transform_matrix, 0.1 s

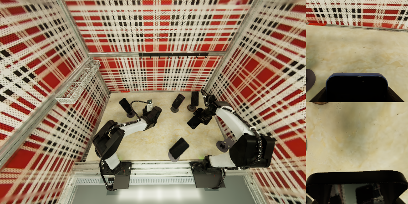R 312 -304 144, 22 7 -97, -72 -66 -21, 71. L 407 85 151, 89 15 -43, 15 -99 -3, 71. Camera -53 54 799, 63 0 -77, 0 -100 0
right matrix: 0.655 -0.722 0.222 0.312 -0.750 -0.658 0.073 -0.304 0.094 -0.214 -0.972 0.144; gripper: 0.071
left matrix: 0.434 0.148 0.889 0.407 0.036 -0.989 0.147 0.085 0.900 -0.032 -0.434 0.151; gripper: 0.071

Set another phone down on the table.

right matrix: 0.651 -0.758 0.036 0.325 -0.750 -0.634 0.189 -0.225 -0.120 -0.150 -0.981 0.119; gripper: 0.030
left matrix: 0.408 0.165 0.898 0.408 0.058 -0.986 0.155 0.083 0.911 -0.011 -0.412 0.149; gripper: 0.031
